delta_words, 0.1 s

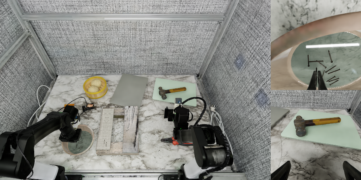R 242 798 517, 7 42 90, 100 -5 -6, 92. L -344 849 336, 0 100 -4, 100 0 -5, 0. Camera 872, 0 77 64, 100 0 0

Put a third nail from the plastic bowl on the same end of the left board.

R right 0 L left 1 up 49 tipaway 8 ccw 3 close 1
